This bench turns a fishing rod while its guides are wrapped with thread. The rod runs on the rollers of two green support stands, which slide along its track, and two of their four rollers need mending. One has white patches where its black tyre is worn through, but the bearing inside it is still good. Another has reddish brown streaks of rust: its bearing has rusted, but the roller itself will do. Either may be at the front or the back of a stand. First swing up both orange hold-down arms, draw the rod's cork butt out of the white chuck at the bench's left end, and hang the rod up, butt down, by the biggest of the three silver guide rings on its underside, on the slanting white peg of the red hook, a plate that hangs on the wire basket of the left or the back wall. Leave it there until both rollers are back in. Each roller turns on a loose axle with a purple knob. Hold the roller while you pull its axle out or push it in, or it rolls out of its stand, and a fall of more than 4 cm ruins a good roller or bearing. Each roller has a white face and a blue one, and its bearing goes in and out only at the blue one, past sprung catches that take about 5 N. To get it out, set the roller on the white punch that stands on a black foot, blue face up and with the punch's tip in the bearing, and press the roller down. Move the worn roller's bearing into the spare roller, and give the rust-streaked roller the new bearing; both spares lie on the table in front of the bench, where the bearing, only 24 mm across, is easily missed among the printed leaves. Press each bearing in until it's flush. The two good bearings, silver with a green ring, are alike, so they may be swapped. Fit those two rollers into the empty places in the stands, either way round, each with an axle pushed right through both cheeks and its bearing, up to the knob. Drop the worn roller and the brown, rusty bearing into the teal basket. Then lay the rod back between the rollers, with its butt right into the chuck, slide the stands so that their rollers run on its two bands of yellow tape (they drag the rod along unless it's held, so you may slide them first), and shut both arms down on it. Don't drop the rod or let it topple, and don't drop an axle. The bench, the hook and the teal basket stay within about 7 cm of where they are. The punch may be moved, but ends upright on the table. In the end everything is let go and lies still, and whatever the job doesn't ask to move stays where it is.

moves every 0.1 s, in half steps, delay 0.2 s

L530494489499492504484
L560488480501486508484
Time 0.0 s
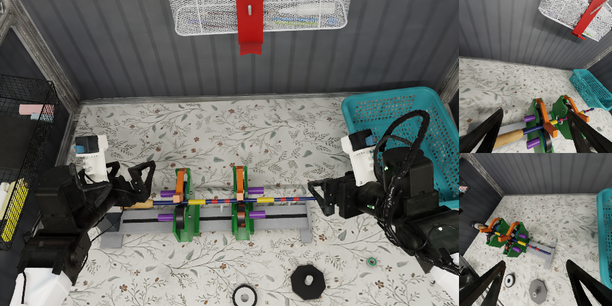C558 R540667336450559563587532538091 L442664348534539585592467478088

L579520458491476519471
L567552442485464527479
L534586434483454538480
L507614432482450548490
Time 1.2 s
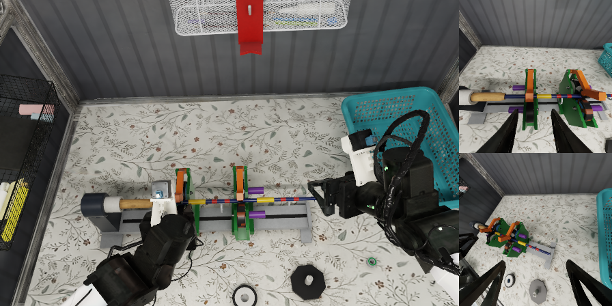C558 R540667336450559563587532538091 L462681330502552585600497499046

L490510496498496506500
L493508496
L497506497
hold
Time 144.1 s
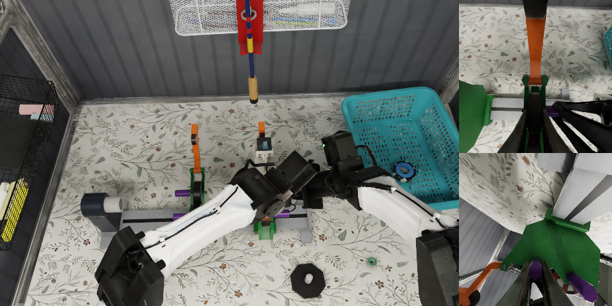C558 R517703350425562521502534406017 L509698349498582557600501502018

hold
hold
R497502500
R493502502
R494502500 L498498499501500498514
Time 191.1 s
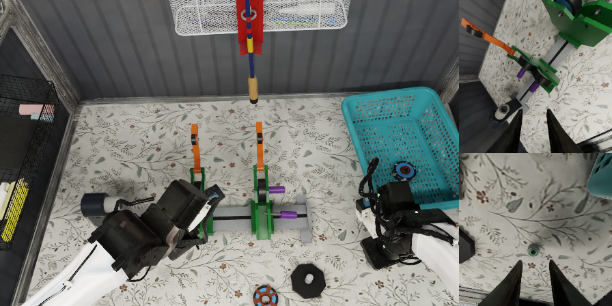C558 R572720314498600509594499534040 L464680323500585553557543430033

R501504487
R501502490
R501500493
R500498494
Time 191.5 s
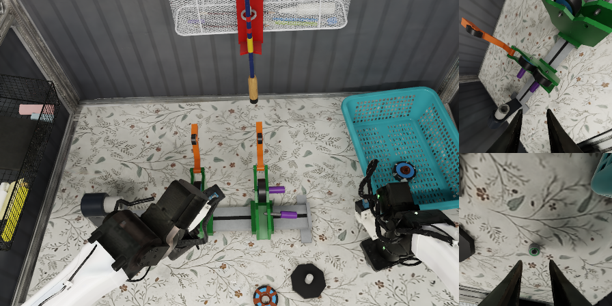C558 R572721313498600507594500535040 L464680323500585553557543430033

hold
hold
hold
hold
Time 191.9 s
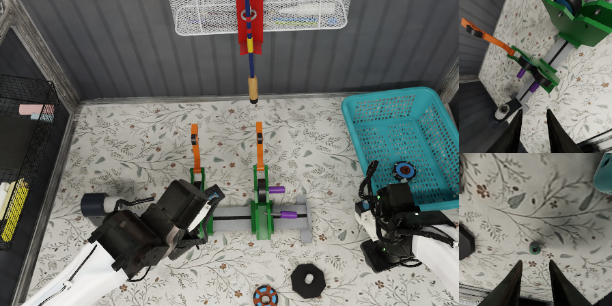C558 R572721312497600507594500535040 L464680323500585553557543430033

hold
R497516497
R494530495497500500500
R495538496
R496536507
R497534513
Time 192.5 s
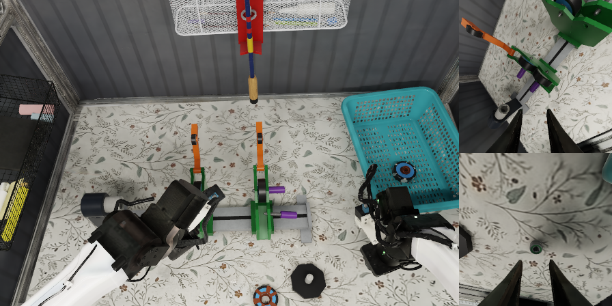C558 R572724309498600504594501535040 L464680323500585553557543430033

R497530516
R496518517
R497508521507500501500
R496502520507500501500
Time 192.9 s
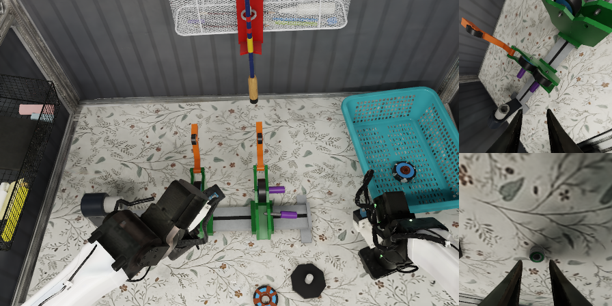C558 R572728310498600505594501535040 L464680323500585553557543430033

R496502517
R497502513
R498502511
R496502510503502500495
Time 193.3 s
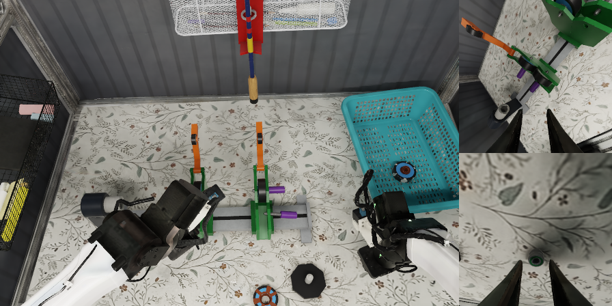C558 R572728311497600506594500535040 L464680323500585553557543430033

R496502510503502500495
R498502509503500500494
R500502506500500500494
R500502503500502500494
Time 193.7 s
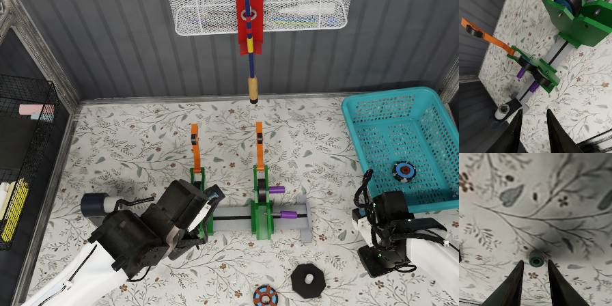C558 R572728311497600507594500535035 L464680323500585553557543430033

R500500503500502500494
R500498503500500500494
R500498503500500500494
R500498503500500500494
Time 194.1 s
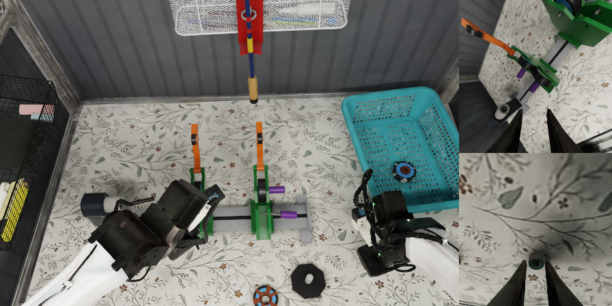C558 R572728312497600507594500535026 L464680323500585553557543430033

R500498503501500498494
R500498503501500498495
R500498503501500498495
R499482507503500500507
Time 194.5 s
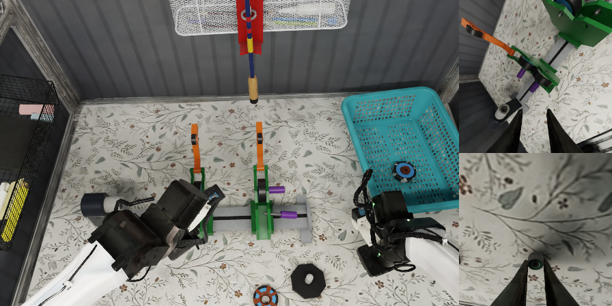C558 R572729312497600507594500535023 L464680323500585553557543430033

R501468511
R495446509506498500500
R490430499
R453410478507482501500
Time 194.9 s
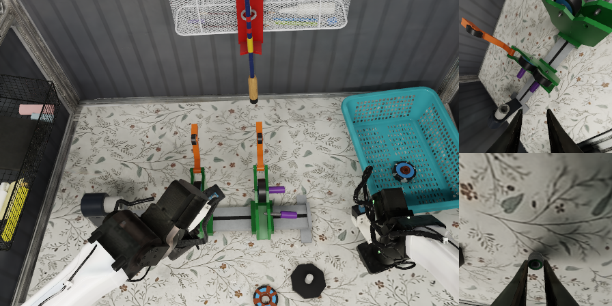C558 R571725314497600509594500535023 L464680323500585553557543430033

R419396462509470502500
R384404444506456502500
R372418436503452503500
R367454434496452499500
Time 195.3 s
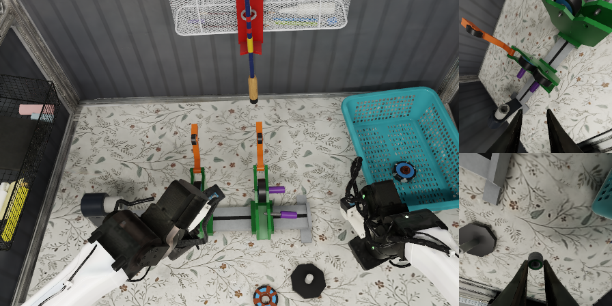C558 R558710313493598517586498551023 L464680323500585553557543430033

R367478437491454495500
R372504446491460492500
R378520454492464491500
R381538457495470490500
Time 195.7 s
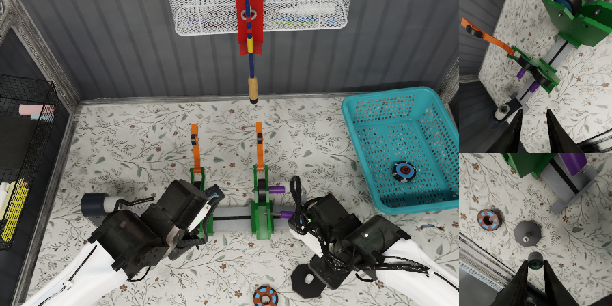C558 R530705301488599508563501578023 L464680323500585553557543430033

R378546460498472493500
R396552470500478494500
R413554478503484497500
R451550495503494500500
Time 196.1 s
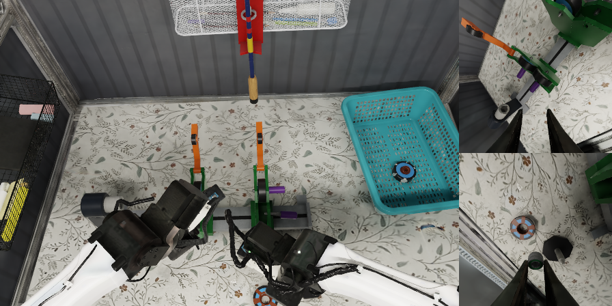C558 R513713292493600502548502588023 L464680323500585553557543430033

R479546503
R495528509506504502500
R503518505
R506512505
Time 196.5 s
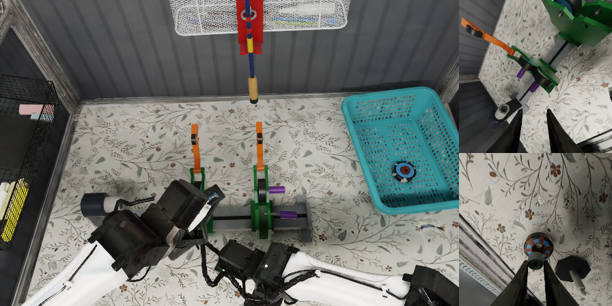C558 R506719291492600502545502589023 L464680323500585553557543430033

R510510504
R511510502
R514512502
R511510502
